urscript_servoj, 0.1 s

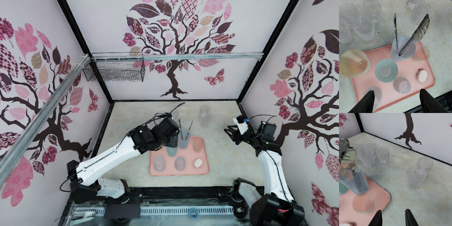R joints -22 54 43 -30 -53 -34, 283 -273 245, 72 58 -39, 62 -79 -2, 29. L joints -60 77 83 -61 -17 -39, 215 49 285, 54 -31 -78, -29 -94 17, 59. Camera -138 47 896, 64 0 -77, -1 -100 -1
servoj([-0.3777, 0.9509, 0.7532, -0.5238, -0.9302, -0.5935]) # right
rq_move(173) # right
servoj([-1.0409, 1.3422, 1.4466, -1.0593, -0.2899, -0.6729]) # left
rq_move(89) # left

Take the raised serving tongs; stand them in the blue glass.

halt
